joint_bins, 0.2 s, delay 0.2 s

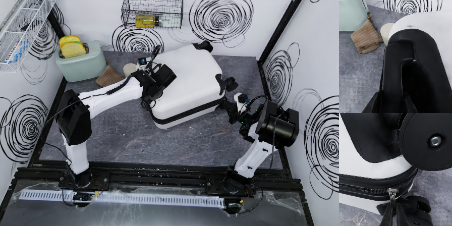R joints -25 105 24 58 -64 -18, 355 -305 99, 75 64 -17, 64 -76 -5, 7. L joints -47 109 93 -52 -46 -58, 381 77 198, 70 31 -64, 37 -93 -5, 30. Camera -176 -43 894, 51 0 -86, 3 -100 2

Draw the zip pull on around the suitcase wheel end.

133 126 119 141 134 134 6 137 125 122 146 140 151 70
